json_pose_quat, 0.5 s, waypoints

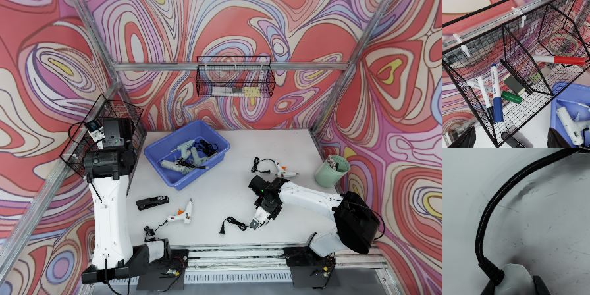R 171 -138 44, 0 -1 -100, 68 74 -1, 29. L 252 425 405, 51 63 -58, 77 -64 -2, 65. Camera -120 65 886, 63 -1 -77, -2 -100 0
{"right": {"position": [0.171, -0.138, 0.044], "rotation": [0.001, 0.363, 0.932, -0.005], "gripper": 0.029}, "left": {"position": [0.252, 0.425, 0.405], "rotation": [0.201, -0.807, -0.376, -0.409], "gripper": 0.065}}

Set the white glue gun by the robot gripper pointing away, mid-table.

{"right": {"position": [0.184, -0.118, 0.048], "rotation": [0.001, 0.428, 0.904, -0.003], "gripper": 0.000}}
